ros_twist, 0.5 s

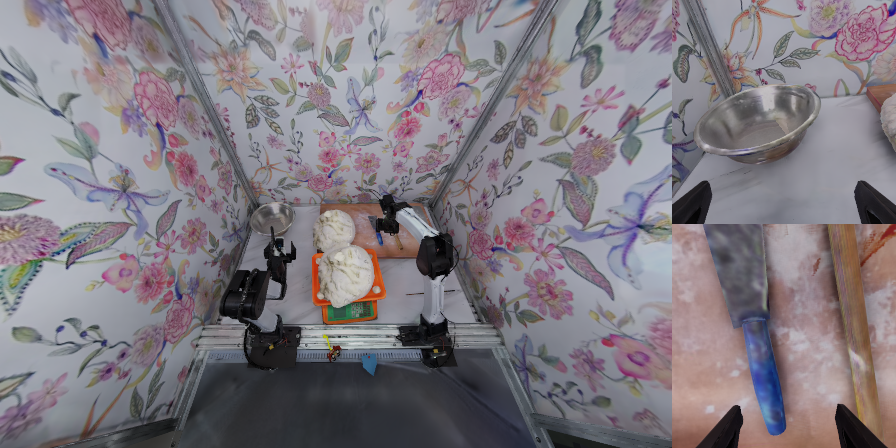R 469 -199 97, 27 -4 -96, -8 -100 2, 63. L 368 323 131, 98 16 -9, 14 -97 -20, 93. Camera -127 59 893, 63 0 -78, 0 -100 0

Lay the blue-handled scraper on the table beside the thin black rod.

right_twist: {linear: {x: 0.017, y: 0.009, z: -0.002}, angular: {x: 0.01, y: 0.00, z: 0.10}}
right_gripper: {position: 0.064}
left_twist: {linear: {x: 0.000, y: 0.000, z: 0.000}, angular: {x: 0.00, y: 0.00, z: 0.00}}
left_gripper: {position: 0.093}
